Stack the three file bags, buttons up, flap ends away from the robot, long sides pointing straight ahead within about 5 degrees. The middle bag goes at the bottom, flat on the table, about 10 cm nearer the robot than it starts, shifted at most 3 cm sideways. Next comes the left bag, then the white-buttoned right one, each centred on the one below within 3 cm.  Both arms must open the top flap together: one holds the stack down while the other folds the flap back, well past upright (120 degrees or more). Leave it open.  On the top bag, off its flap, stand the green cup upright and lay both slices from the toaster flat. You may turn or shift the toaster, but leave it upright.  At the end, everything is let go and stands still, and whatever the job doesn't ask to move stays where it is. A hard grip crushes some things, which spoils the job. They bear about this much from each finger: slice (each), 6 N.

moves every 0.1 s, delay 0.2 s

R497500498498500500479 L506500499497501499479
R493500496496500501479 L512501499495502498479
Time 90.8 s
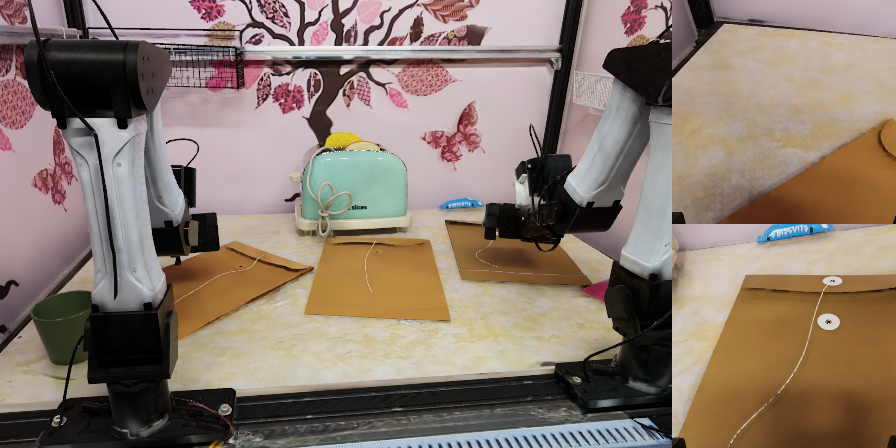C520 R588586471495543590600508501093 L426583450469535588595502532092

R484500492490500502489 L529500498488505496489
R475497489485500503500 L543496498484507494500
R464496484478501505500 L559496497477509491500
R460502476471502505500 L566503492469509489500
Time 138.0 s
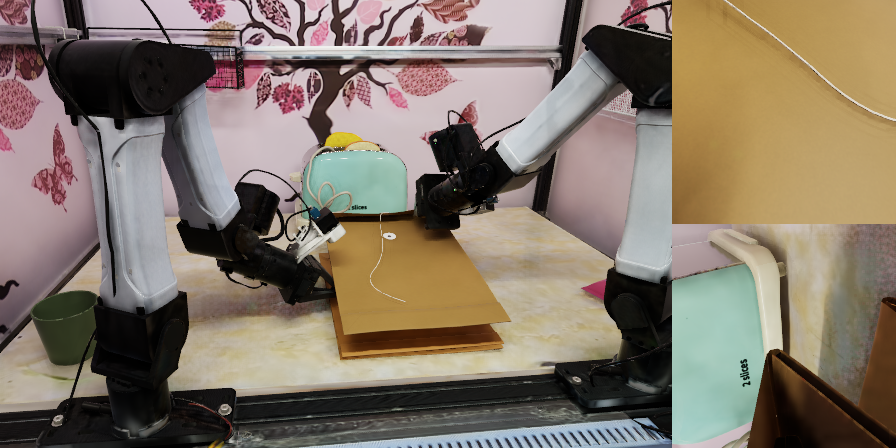C520 R541578469472552581506585448002 L502596419582550528533498406000

R498497499
R498498499
R498500499
R498501498
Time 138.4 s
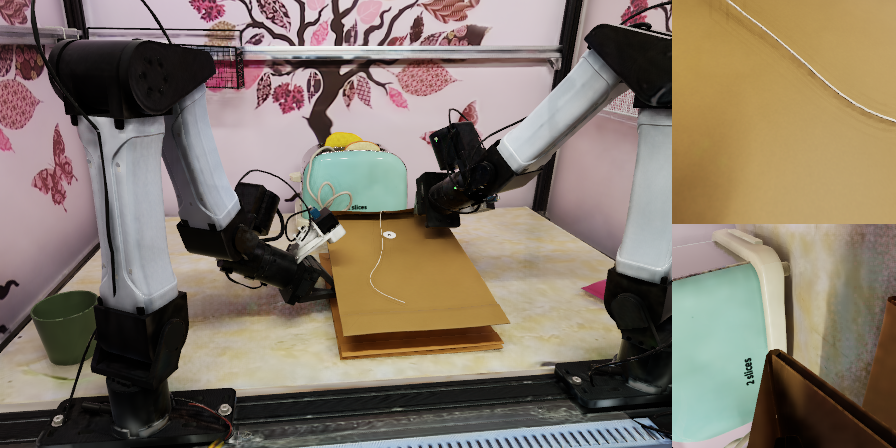C520 R541577469472551581506586448002 L502596419582550527533498406000

R498501499
R498501499
hold
R498501499
hold
L497500500
L493500498
L485500495
L479499493
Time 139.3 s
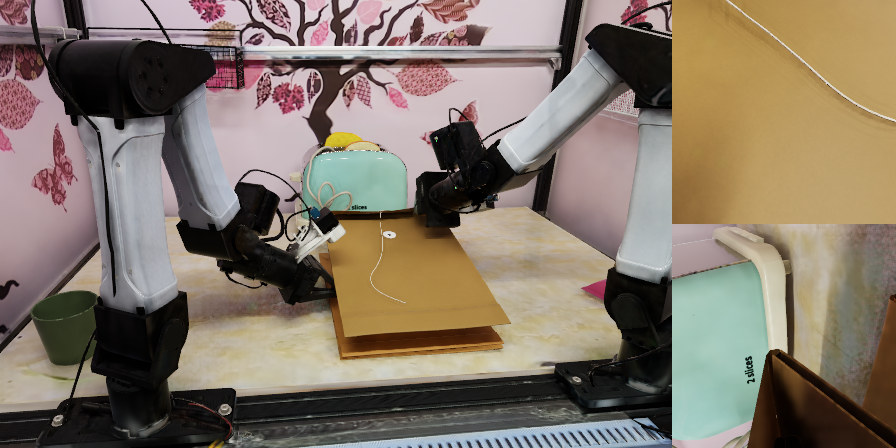C520 R541577469471551581506586449002 L502596419582550528533498406000

L476500491
L476502488
R501504500 L480505487497502501500
R501507500 L485506486496502502500
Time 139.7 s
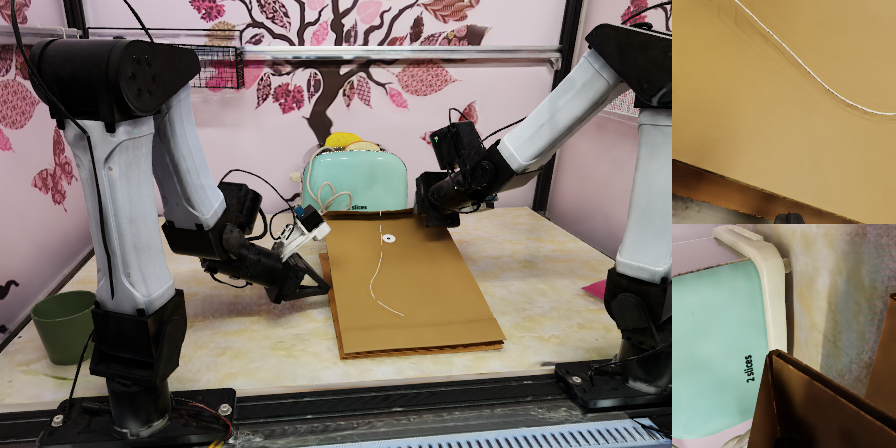C520 R541577469471551581506586449002 L496594419582548531535500406000

R501516501 L492500487496502501500
R501525501 L495493487496502501500
R501537500 L497477485496500502500
R502544499 L499464482495499503500
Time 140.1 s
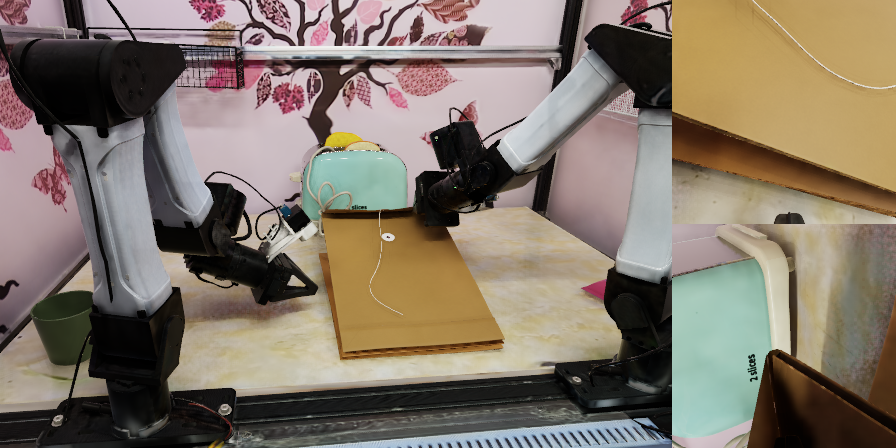C520 R541576469471550582506586449002 L492593417582548530534501406000

R501541499 L516469478489491513500
R501535500 L532485475481482524500
R500526500 L541507471473473533500
R500519500 L533521480472462539500
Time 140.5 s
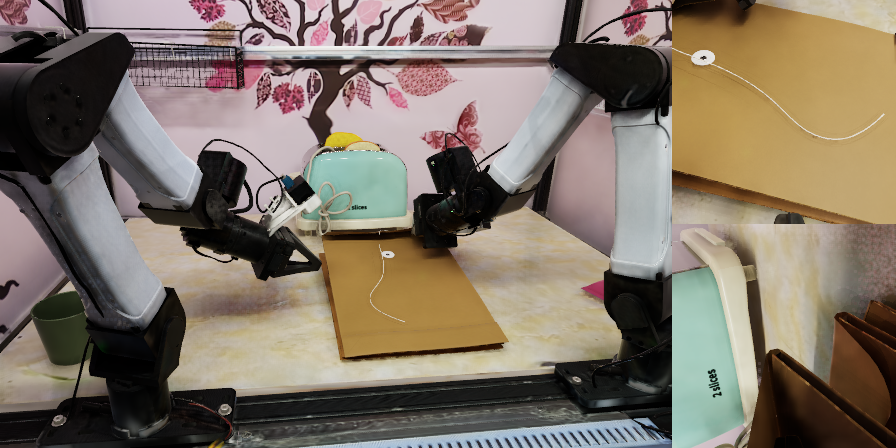C520 R541588469471552581507585448002 L497579411582549530532505405000

R501513499 L521534495477462540500
R502510498 L515541505482466539500
R502510497 L501540512489474530500
R503512497 L495530511494482522500
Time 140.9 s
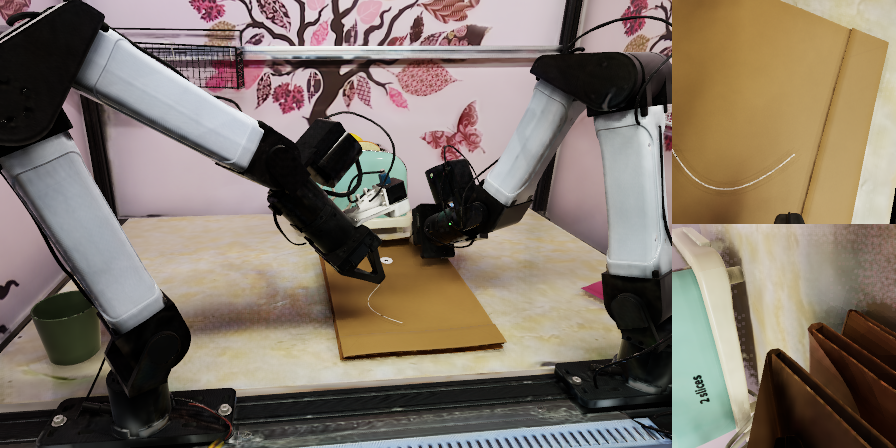C520 R540592470470550581506586449002 L518581400558578523543494410000

R503512496 L489516508499489513500
R503513496 L491506507501493508500
R503511496 L493501506501495506500
R502507497 L494501505501496505500
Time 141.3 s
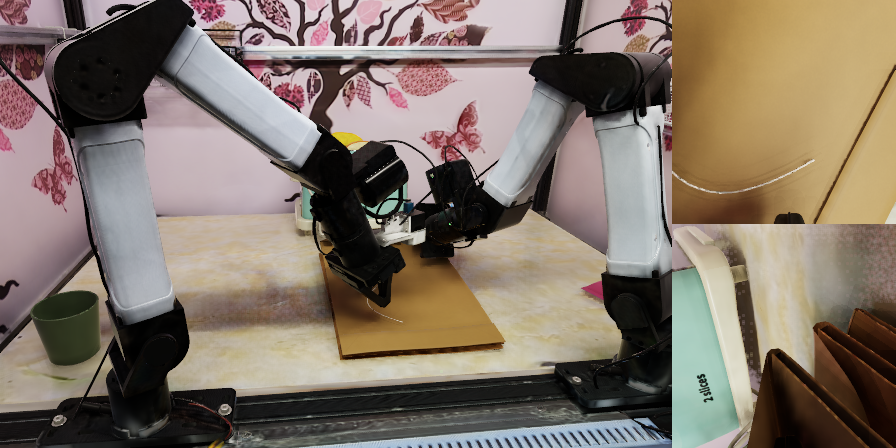C520 R540592470470549582505586450002 L519590401539589523557496418000

R501503499 L495501505501496505500
L495501505502496505500
L496501504501497504500
L497501503501498503500
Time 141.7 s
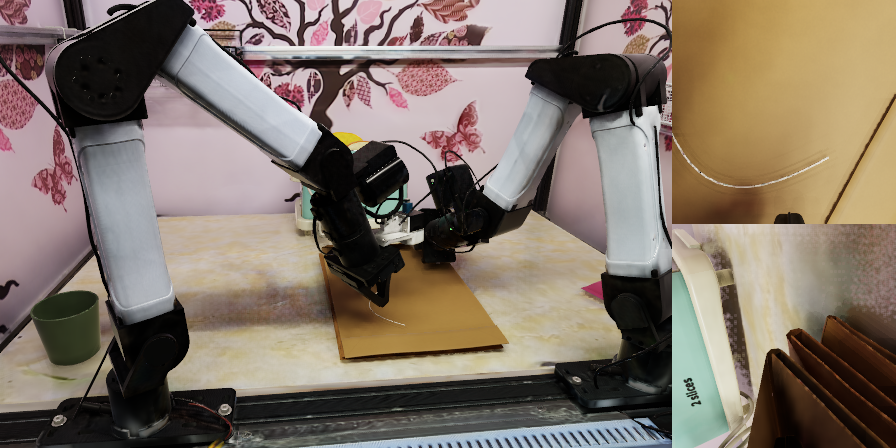C520 R541594469471551581506586449002 L518590402537590524559497419000

L498501501
hold
hold
hold
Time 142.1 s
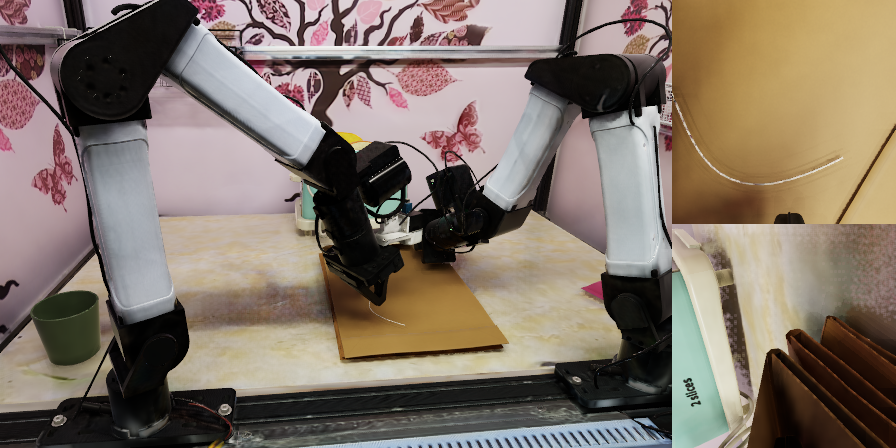C520 R541594469471550581506586449002 L517591403533591525561500421000

hold
R500497501500500500540 L501503500
R500494502500501500540 L501506500
R500490503500500500528 L502515499
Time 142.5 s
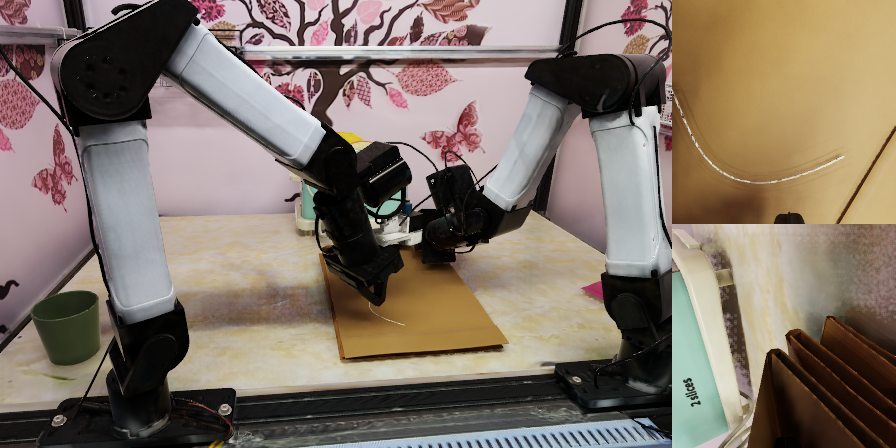C520 R541594469471551581506586449008 L517591403533591525561500421000

R500488504 L503523499500501499500
R500485505 L500529497499502501500
R500482506 L497531495
R500483505 L496523495499501502500
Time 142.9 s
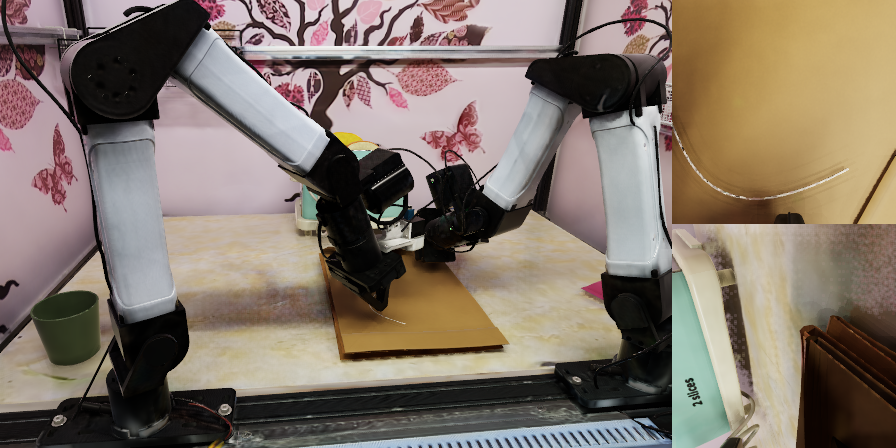C520 R541594470471551581506586449042 L518594403533591525561500420000

R499485503 L495516494499501502500
R499486501 L495512495
R499483501 L493512495498501502500
R498477504 L492512494498501502500
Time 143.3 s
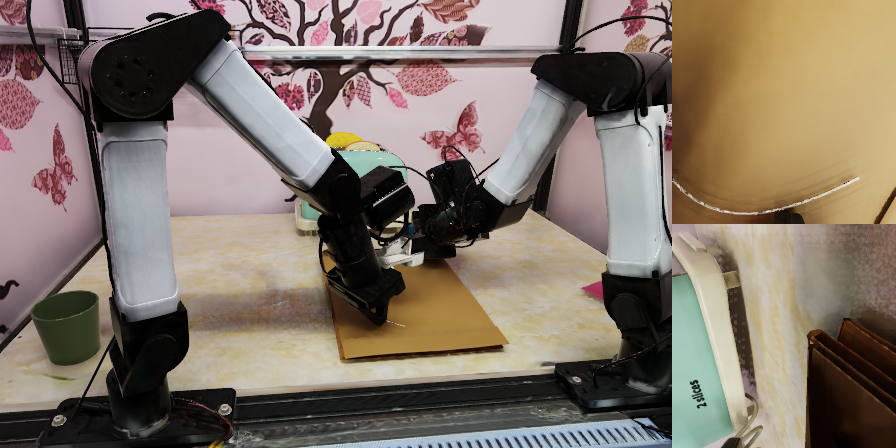C520 R541593470471552581506585448042 L518599402532591525560501420000

R497473507 L492512494497501502500
R496473515 L492512494497501502500
R496474522 L492512494497501502500
R496479528 L492511494498500503500
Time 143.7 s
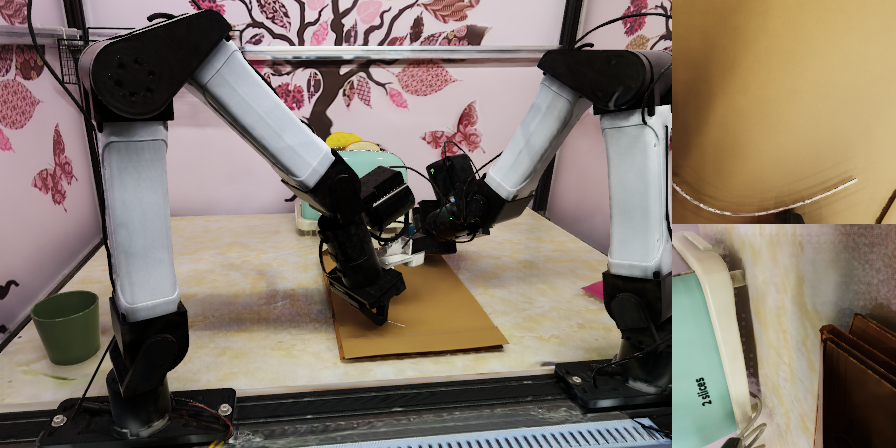C520 R541591470471552580506585447042 L518599403532591525560501420000

R496487530 L492511494497500503500
R496501527 L491511494497500503500
R497511523 L491511494497501503500
R497510517 L492511494497501503500
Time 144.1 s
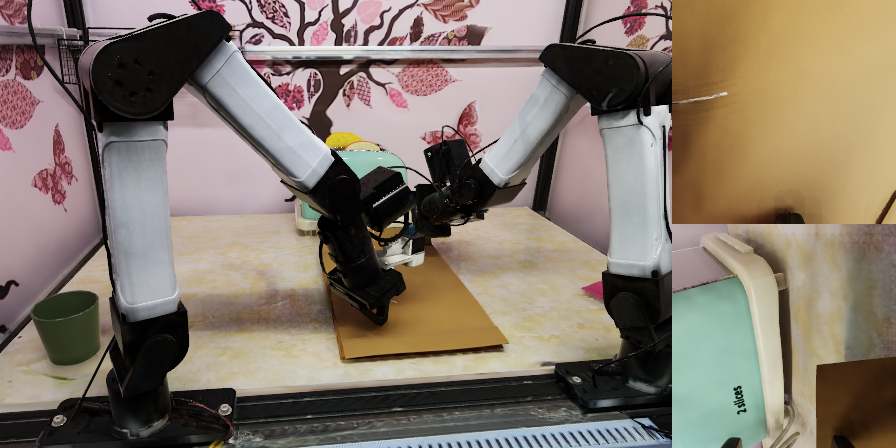C520 R540585479471549582504586450042 L518599403533591525560501420000

R496503514 L492511493497501503500
R496496510 L492511493497501503500
R496492508 L492511493497500503500
R497491507 L492510494497500503500
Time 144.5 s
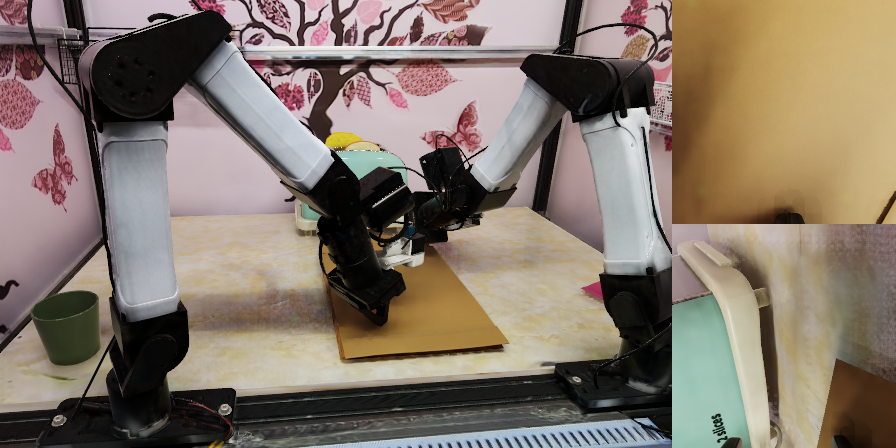C520 R540590483472552580506585447042 L518599403533591525560501420000

R498491507 L492510494497500503500
R498493505 L491510494497500503500
R499497502 L491511494497501503500
L492510494497501503500
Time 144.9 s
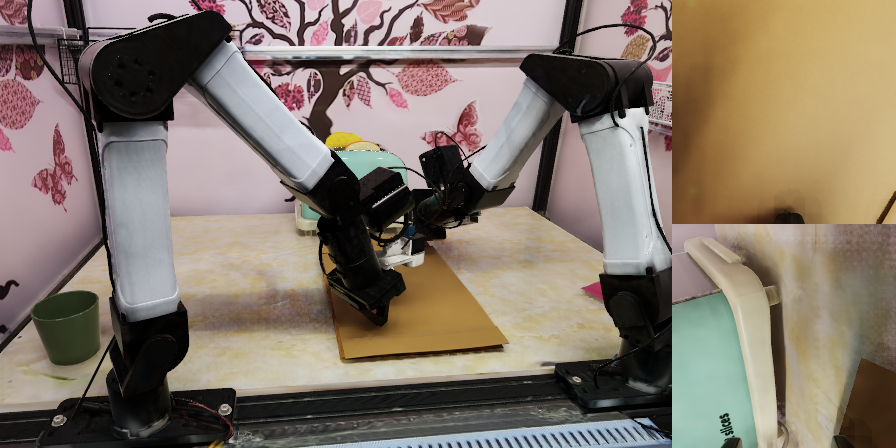C520 R539589484471551581506585448042 L518599403533591525560501420000

L492510493497501503500
L492510493497501503500
L492510493497500503500
L492510493497500503500
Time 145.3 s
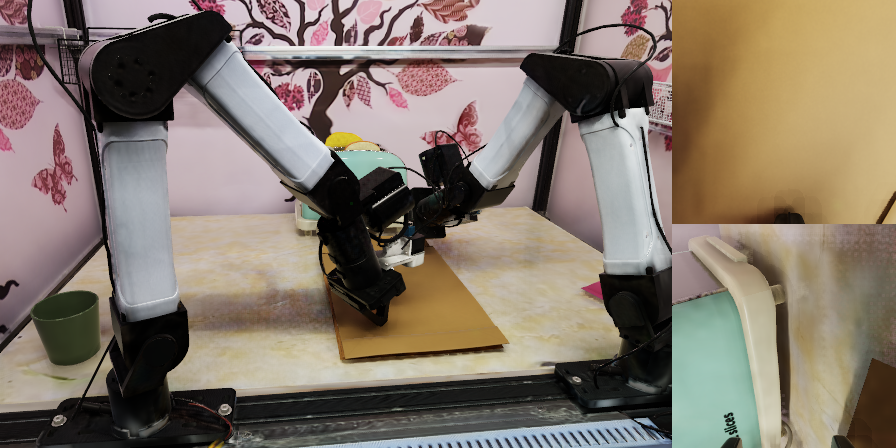C520 R539588485471551581506586449042 L518599403533591526560501420000

L492510494497500503500
L491510494497500503500
L491510494497500503500
L492510494497501503500
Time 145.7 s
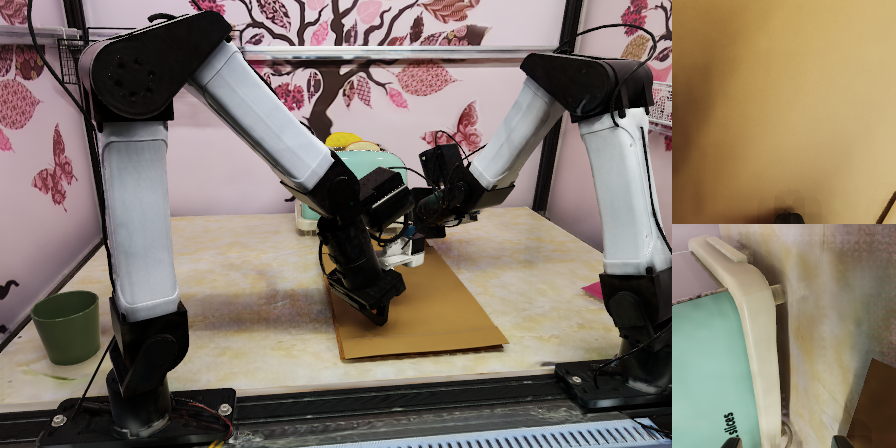C520 R539588485471551581506586449042 L518599403533591526560501420000

L491510494497501503500
L492510493497501503500
L492510493497501503500
L492510493497501503500
L492510493497500503500
L492510493497500503500
L492510494497500503500
L491510494497500503500
L491510494497500503500
L491510494497501503500
L492510494497501503500
L492510493497501503500
L492510493497501503500
L492510493497500503500
L492510493497500503500
R500498500499501500460 L492503494497500503540
R500495500499501500460 L492495495497500503540
R501489498499501500479 L492474497497500504540
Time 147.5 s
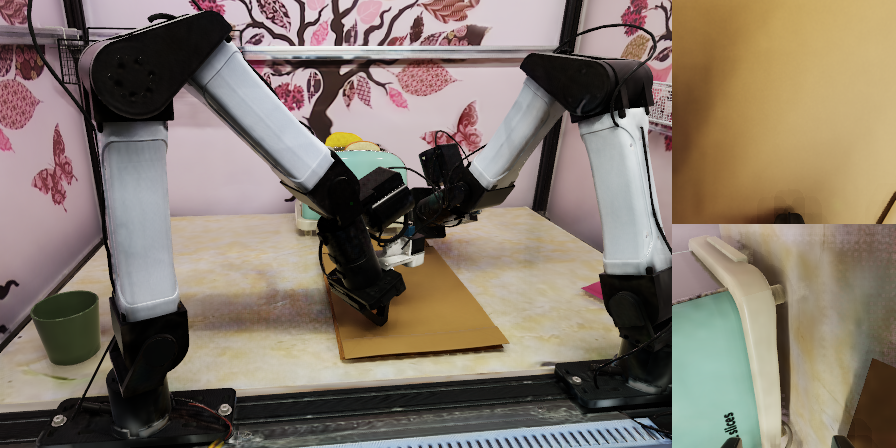C520 R539588485471551581506586449043 L518599403533591526560501420000

R502484496 L494452500498500504531
R505474496500500500500 L492430509499497498523
R507461499 L490415519500493492509
R513464512504496501500 L469435535497485482500
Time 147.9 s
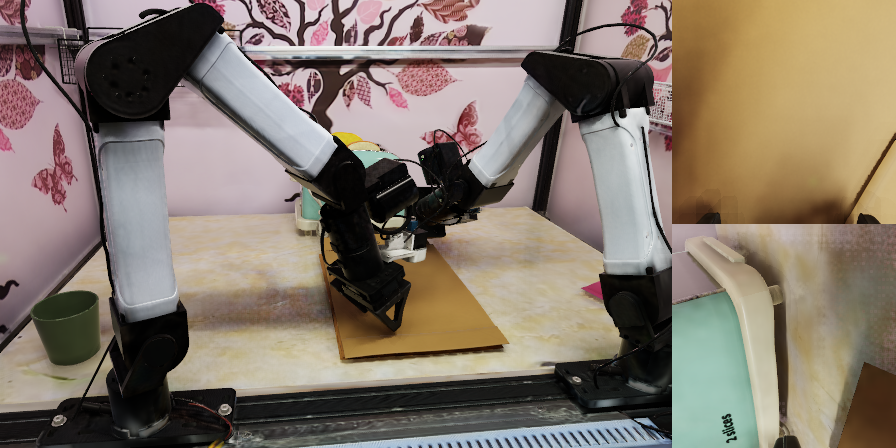C520 R539588485471553580507585447000 L518593401530593522559499420064

R520475523504492500500 L453459544494479475500
R526494530503489498500 L443481550492475469500
R524506531503486497500 L449486551493476464500
R517515531502484496500 L460480555496477459500
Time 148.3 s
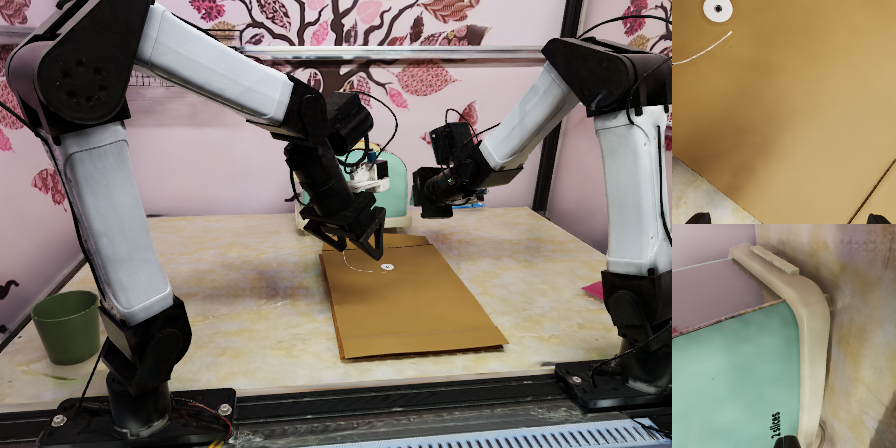C520 R544578490469548582506587451000 L506575416540587529575487435069

R514515531503483497500 L464472560500477456500
R512508533505482497500 L466470563502476455500
R513504534507482498500 L464473563502476456500
R511507534507483498500 L465473566502476456500
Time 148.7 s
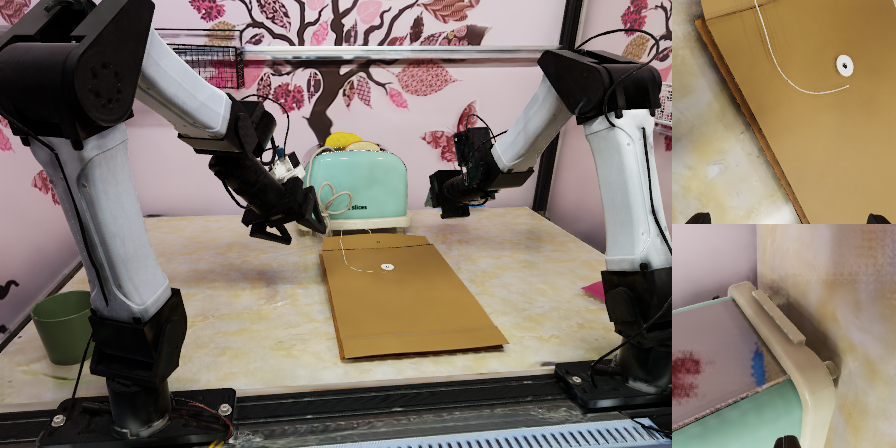C520 R554583502463549578514587452000 L486575434555573540583455467069

R508512533506484498500 L464470570503475457500
R501518533504487498500 L470469577504474458500
R496521532503489499500 L474468582504474459500
R491523527501492499500 L483464591506474461500
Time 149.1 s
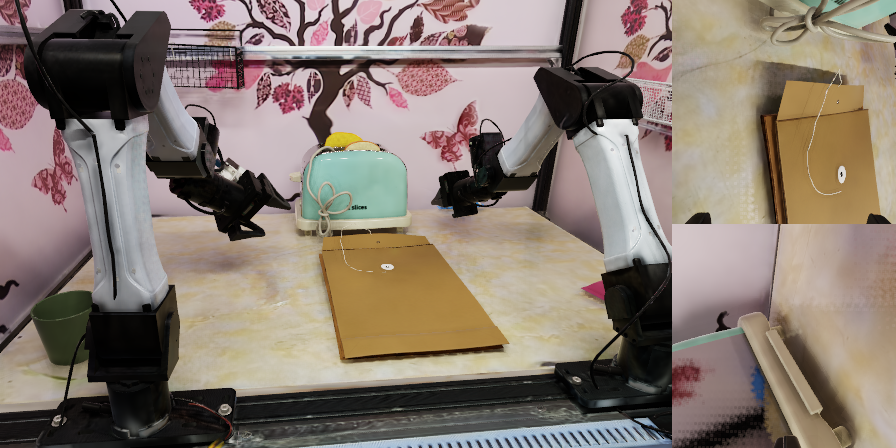C520 R559586514455546577520589459000 L472576451563554556569428493069

R489525522500494500500 L487460596508473464500
R490522517499496500500 L492460592509474468500
R490519514499497500500 L495464586508475471500
R492513508 L499467565507481478500
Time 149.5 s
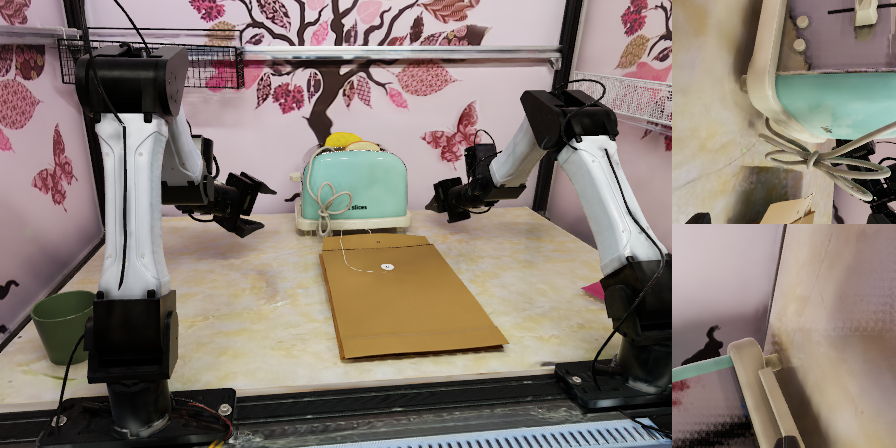C520 R558592525449543575523590463000 L465578476560536572537408515069

R494510505 L498471547507485483500
R495507501 L495473526506490489500
R495506499 L495476516507494494500
R496506497 L497479509507497497500
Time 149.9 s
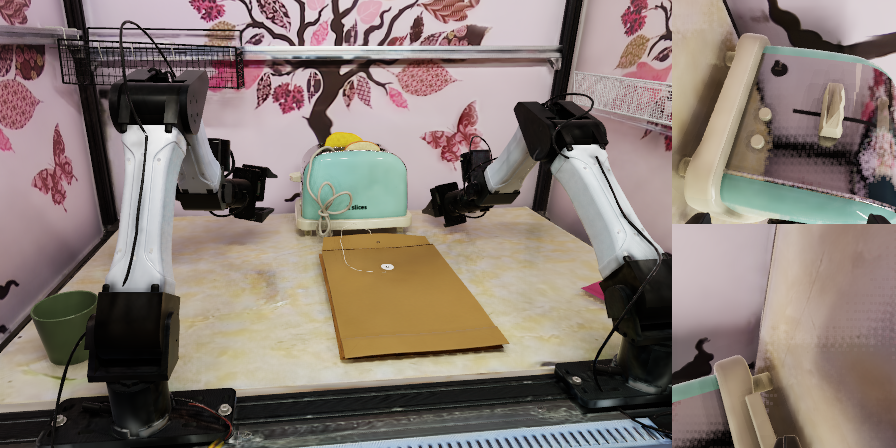C520 R557597530449543574523590464000 L465576498549523584510403520069

R496505497 L498480508507498499500
R496506497 L499482507507499500500
R496506497 L499482507507499500500
R496505497 L500484506506500500500
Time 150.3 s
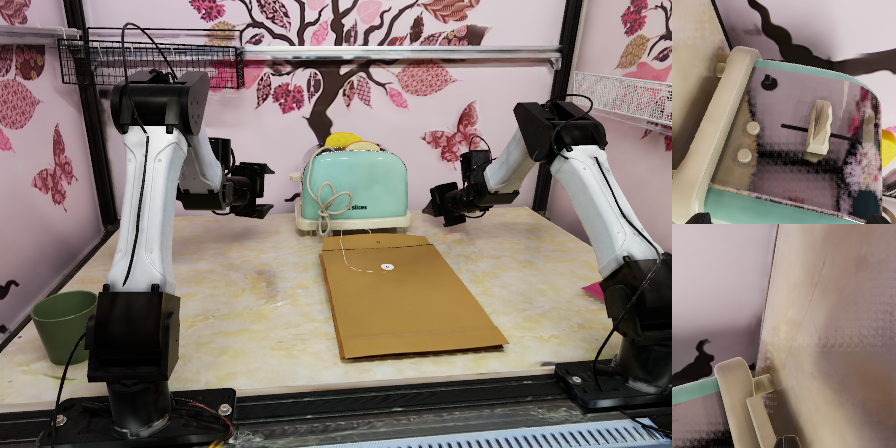C520 R557597530449543574523590464000 L464575500547521586506402520069

R496504498 L500489503504500500500
R497502498 L500495501
R498500499
hold
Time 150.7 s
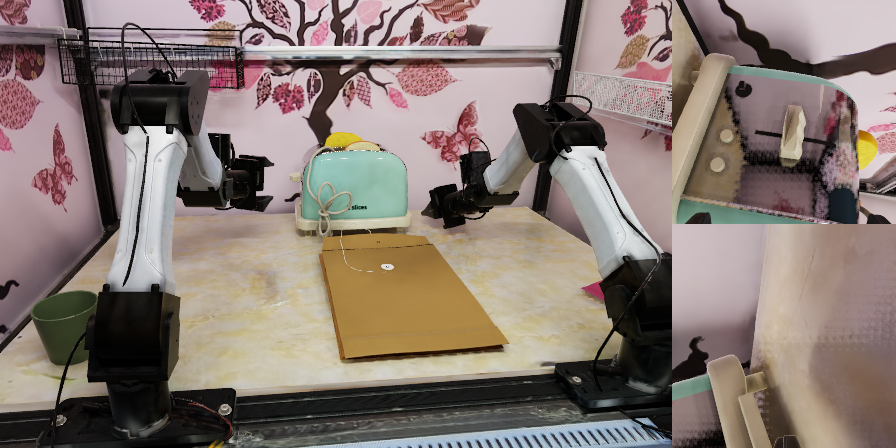C520 R557598530448544573524590463000 L464570501546516587506401515069

hold
hold
R498500500 L504502506
R495500500 L508503513
R488500501 L516506528
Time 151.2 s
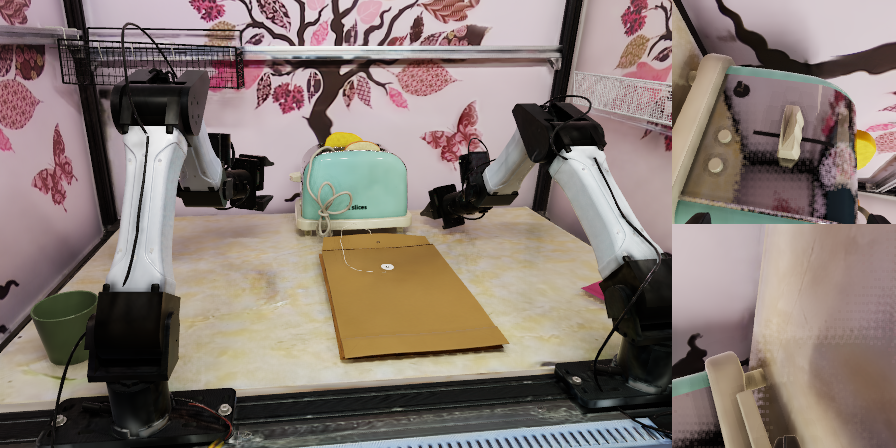C520 R556598529448544573524590463000 L464570501546516587506401514069

R482500502 L523510538
R478500503 L524514539497499500500
R479500503 L522516535495499500500
R486500504499503500500 L515516526495498500500
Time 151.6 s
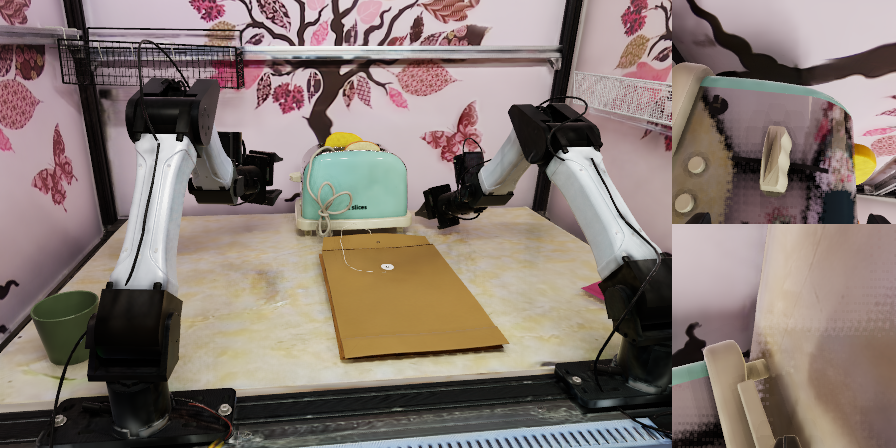C520 R553598529446544572525590464000 L468569510547512587506401511069

R493500504499504500500 L509514521495498500500
R496500502499503501500 L503512511495498500500
R496500501 L500511505495499500500
R496500500 L499510501496499500500
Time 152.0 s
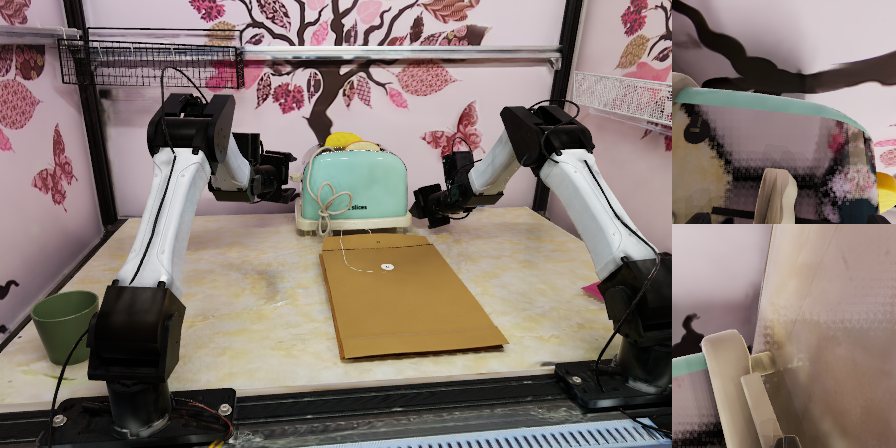C520 R547598530447544573526590464000 L475571520547512587506401511069

R496500500 L499508500497499500500
R496500500 L499507501497499500500
R496500500 L500507500497499500500
R496500500 L500506500
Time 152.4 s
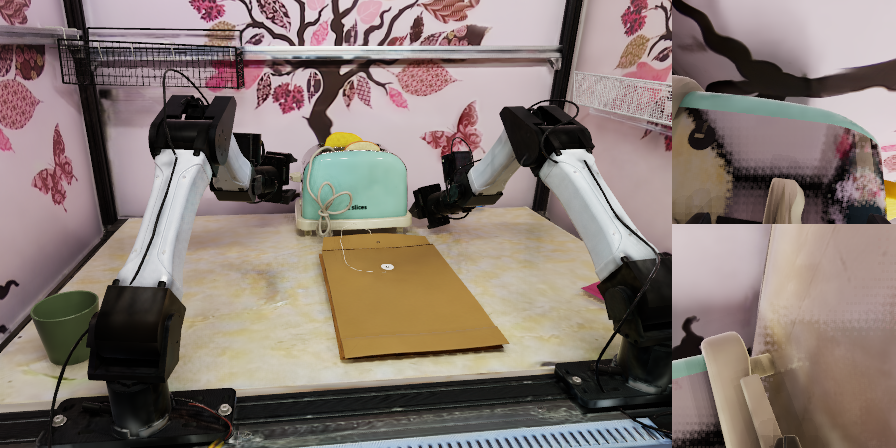C520 R547598530448544573525590463000 L475572521547514587506401513069

R496500500 L500505500
R496499500 L501503500
R497499500
R497498499
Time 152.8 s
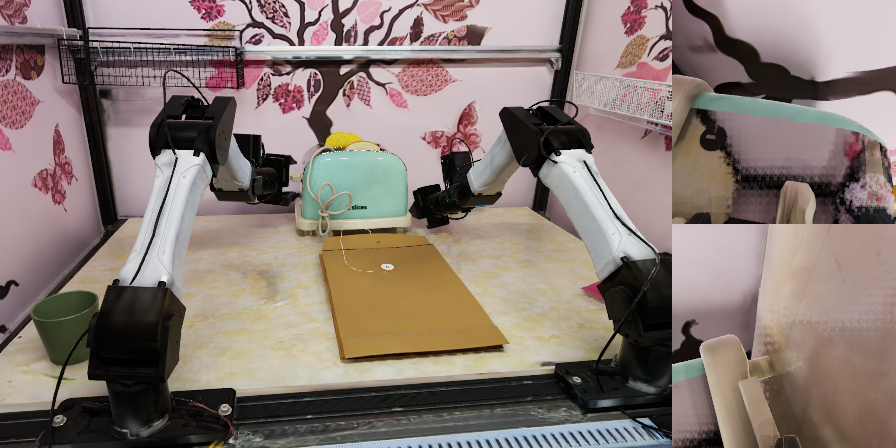C520 R547598530449545574524589462000 L475573521546516587506401515069

R497498499
R497498499
R497498499
R497499499
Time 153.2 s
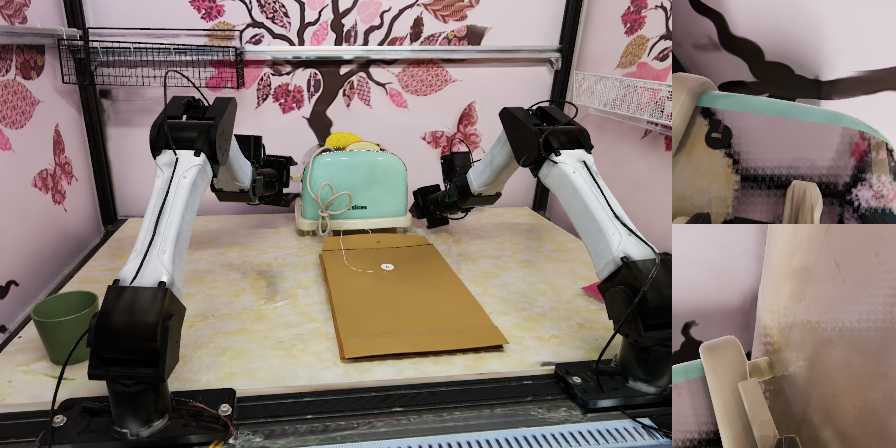C520 R547598530449545574524589462000 L475574521546516587506401515069

R497498499
R497499499
R498499499
R497499499
R498499499
R498499499
R498499499
R498499499
R498499499
R498499499
R498499499 L500499500500500500460
R498499499 L500499500500500500460
R498499499 L500499500500500500460
R498499499 L499499500500500500469
R498499500 L500501500500500500479
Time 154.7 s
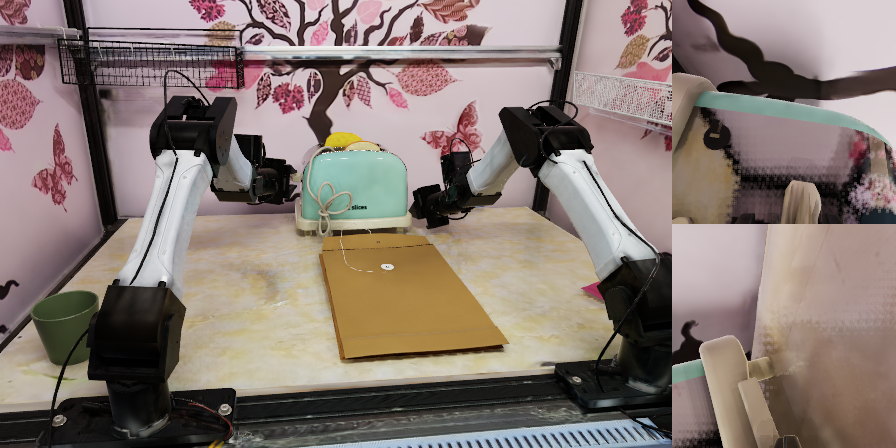C520 R547598530449545574524589462000 L475574521546516587506401515030

L500503499499500500482
L500503499499500500482
L500503499499500500482
L500503499
L500503499
L500503499
L500503499
L500503499
L500503499
L500503499
L500503499
L500503499
L500503499
L500503499
L500503499
L500502499
L500502499
L500502499
L500503499
L500503499
L500502499
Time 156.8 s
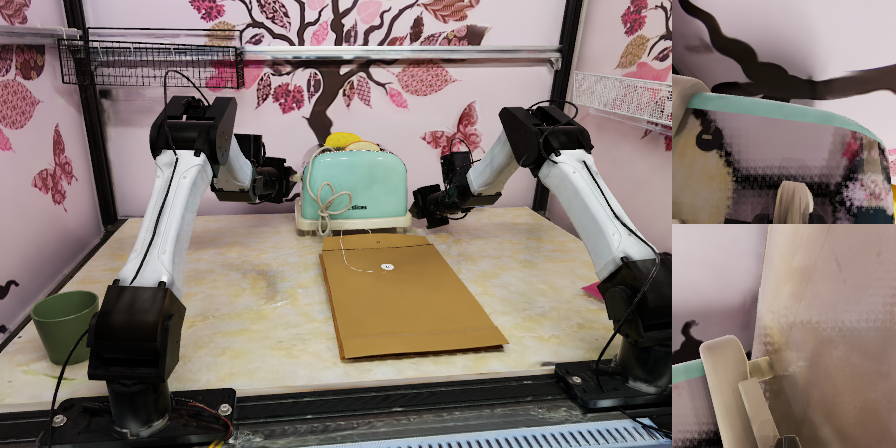C520 R547598530449545574524589462000 L475573521546515588506401514018

L500502500
L500502500
L500502500
L500503500
L500502500
L499502500
L499502500
R490499497500497501500 L497499500
R481498494500495501500 L495496500500499500490
R469497490500493502500 L489487501503497500490
R458496486500490503500 L483478502506496500490
R450496484500489503500 L477471500508494500490
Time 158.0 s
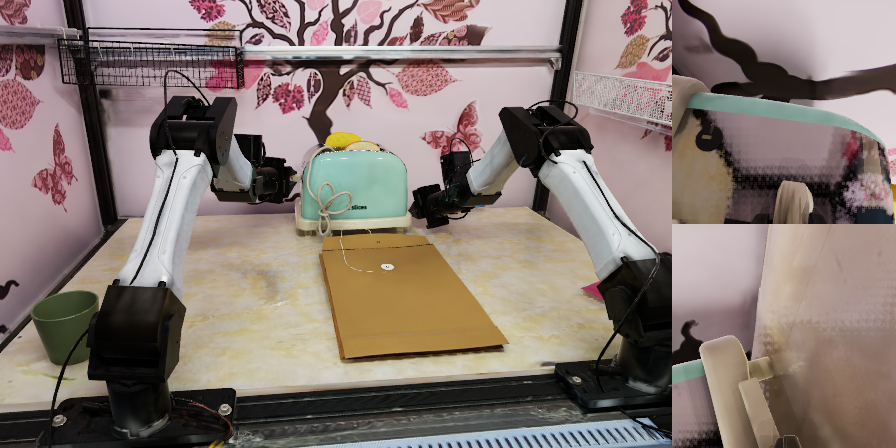C520 R547598530449545574524589462000 L475573521546515588506401514018

R442496482500488504500 L470465498510493500490
R439497480500488504500 L467466495509492500490
R439498480499489504500 L468467492509493499490
R443503479498491503500 L470468490508493499490
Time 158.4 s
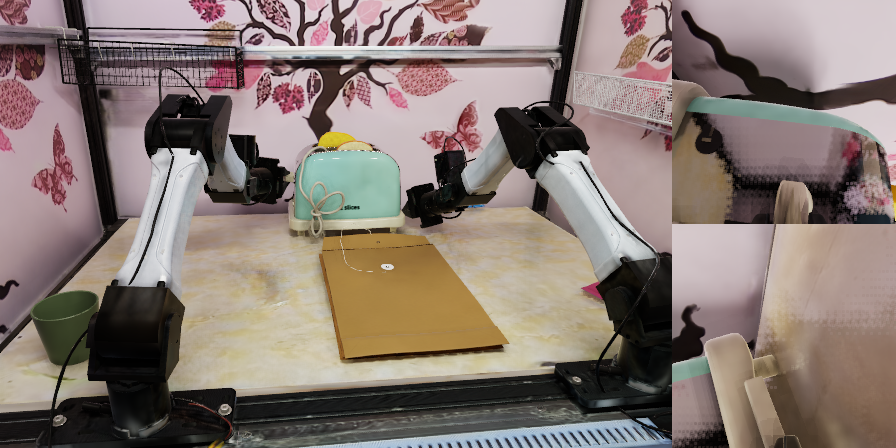C520 R543598530448544573525590464000 L471573521543514589507401513018

R447507480496492502500 L472468488508494498490
R448507480496493502500 L473468487508495498490
R448508480496493502500 L473469487508495498490
R500500500500500500500 L500500500500500500490
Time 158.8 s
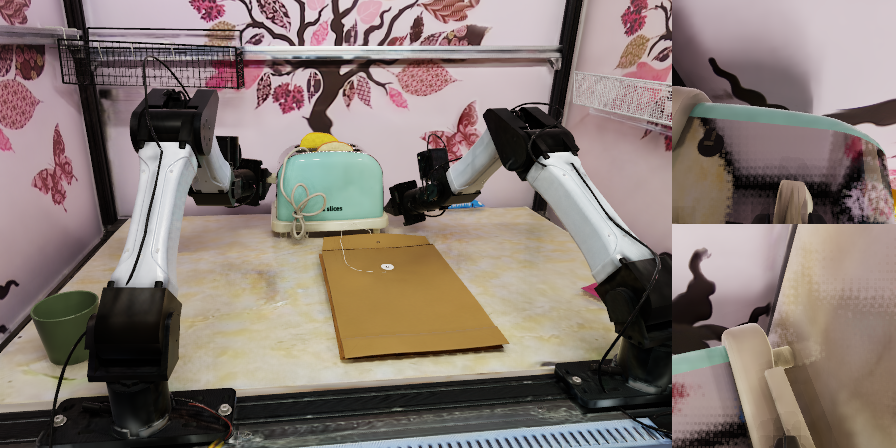C520 R530595528443541571526591467000 L459573517536515592508401513017

R500500500500500500500 L500500500500500500490
R509502500 L503499502
R509503500 L502499502
R508503500 L502499502
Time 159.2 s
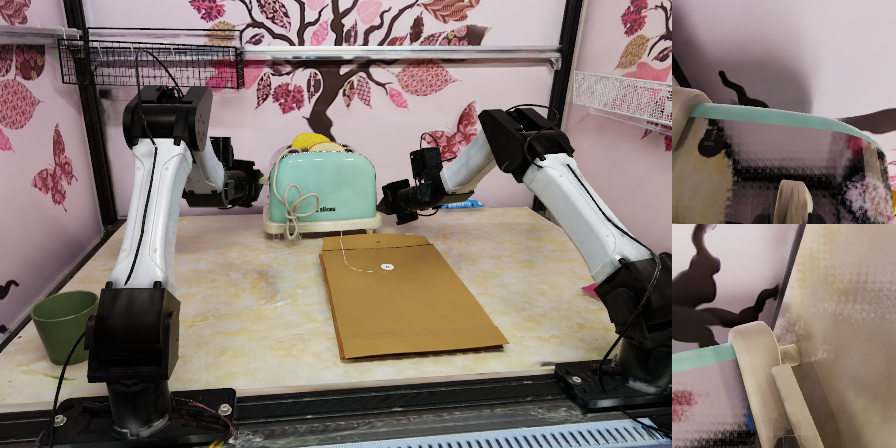C520 R526594527441541570526591469000 L456573515534515593507401513017

R501505497498500500500 L500496502501500500490
R493508493497499500500 L498494502502499500490
R483512489496499501500 L493485502505497500490
R474515485495498501500 L487477503508495500490
R465516483495498501500 L479471500510493500490
R457517480495497501500 L473466497512491500490
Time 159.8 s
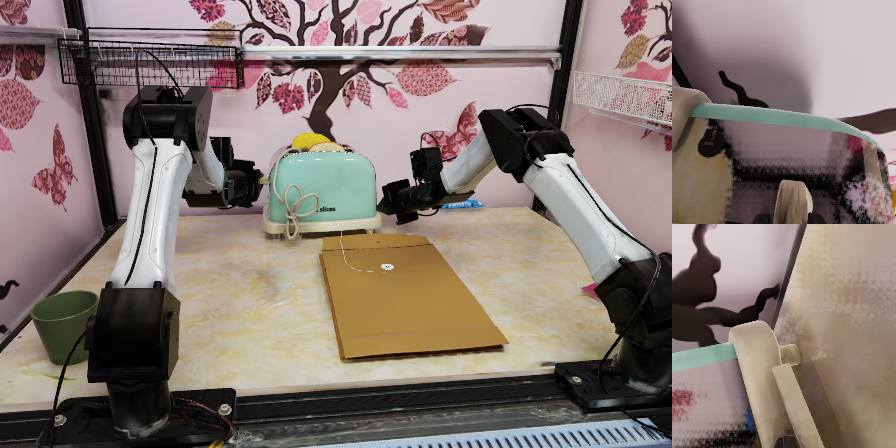C520 R526594527441541570526591469000 L456573515534515593507401513017

R450517478495495501500 L468466492511490500490
R447518475494494501500 L465467488510490500490
R447519473493493500500 L465468485509490500490
R449520472493493500500 L468468484509491499490
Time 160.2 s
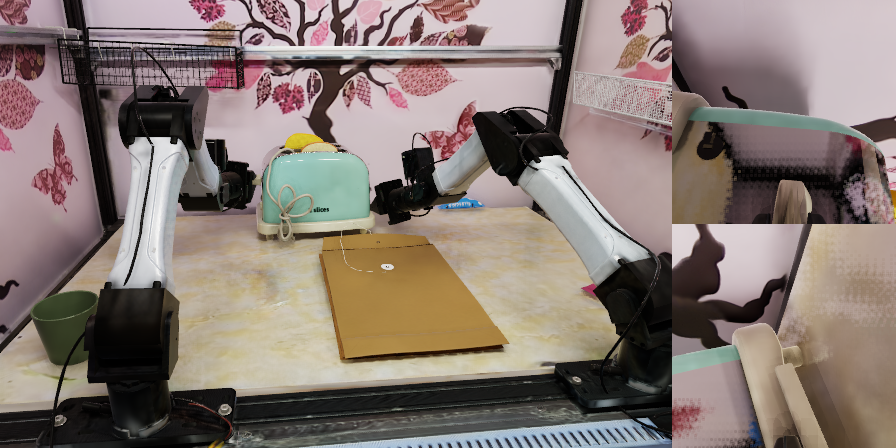C520 R521593527442539571525592470000 L451573513529513595508401511017

R450521472492493500500 L470468483509492499490
R451522472492493500500 L471469482509492499490
R452523471492493499500 L472469481509492499490
R454527470491493498500 L473470479509492499490
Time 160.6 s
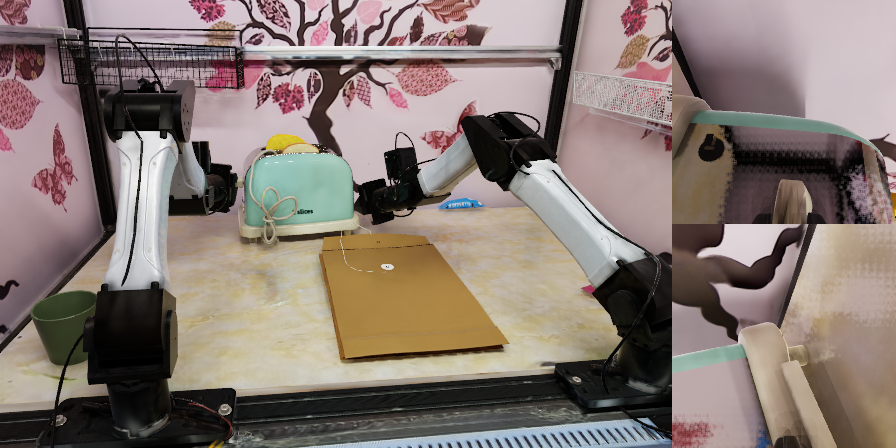C520 R510592525439538570525593472000 L441573507520513597508401512017

R460529472491494498500 L473470478509491499490
R459527471491494498500 L473471477509491499490
R458528470491494497500 L474471474509490499490
R457528469491493497500 L475472473509490499490
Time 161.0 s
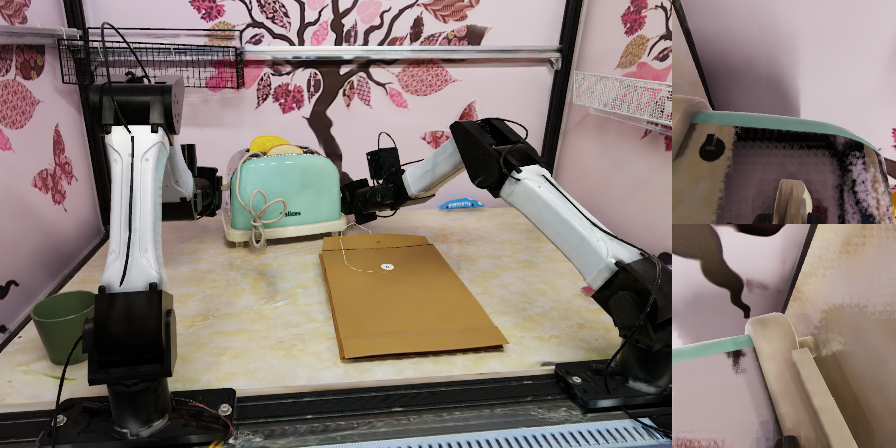C520 R499592521436537567525593473000 L434573499513513598507401513017

R464529473491495496500 L473472470509487500490
R472530477491497495500 L472474468509484499490
R485531486492501494500 L473475466508481499490
R498532496493505493500 L473477465508478499490
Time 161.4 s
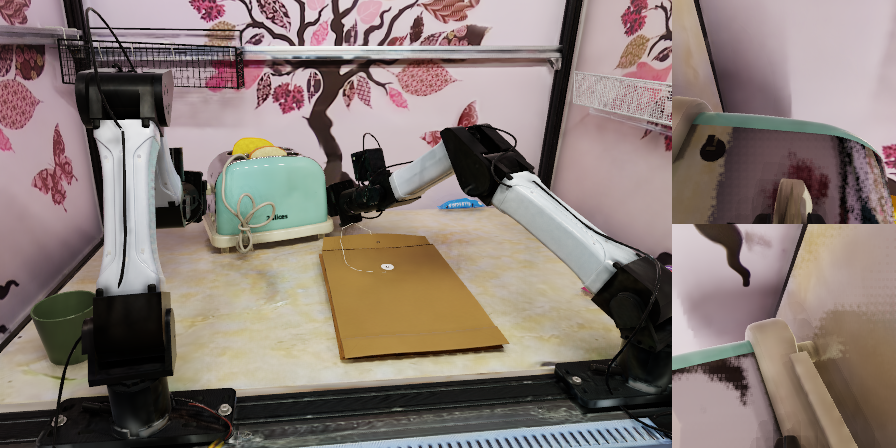C520 R491592519433537565525593473000 L427573491504514599505401513017

R507527499494506492500 L483478465508479499490
R515522502494506492500 L493478465509479498490
R525508506494507492500 L501478466509479498490
R533495510494507492500 L506478468509479498490
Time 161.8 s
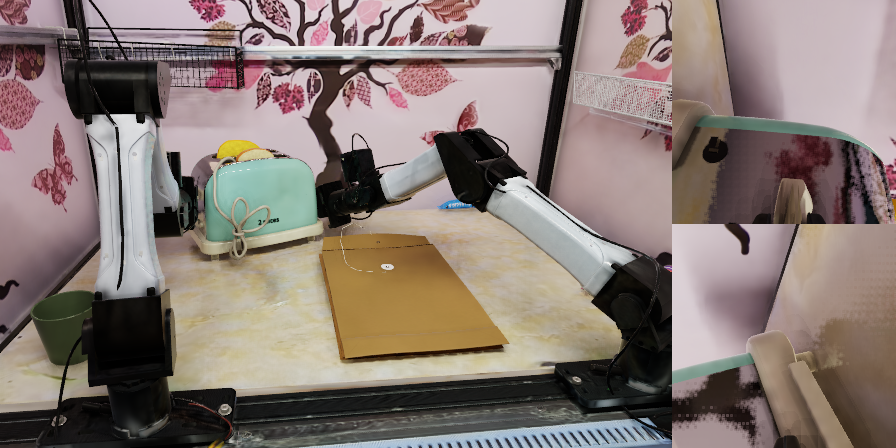C520 R484592515430537561526593473000 L423573478486514598503401515017

R537490512494508492500 L506479475509483498490
R541476515495509493500 L508481479508484497490
R545461520498509494500 L509482481508484497490
R549448524500510496500 L512484479507484497490
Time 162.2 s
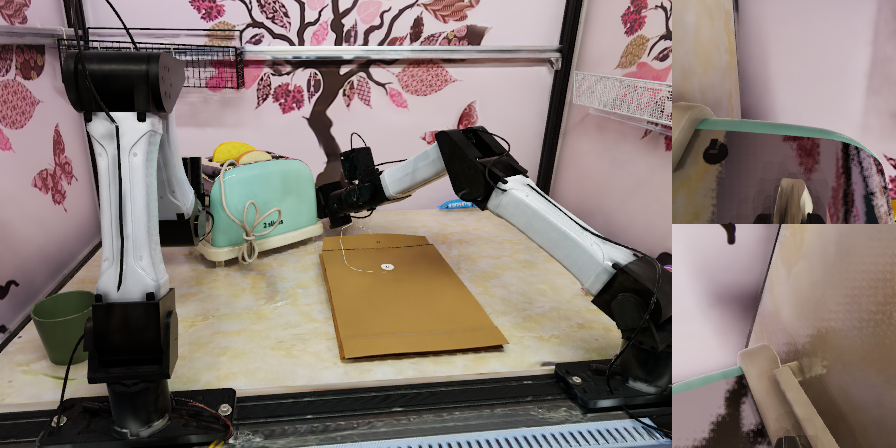C520 R484593513430542558529591470000 L427573469470514594501401515016

R546453526501511496500 L508484485507488497490
R542462525502512497500 L502484491507492497490
R551465525502513496500 L502486492507493497490
R562466525500515495500 L505489489506491498490
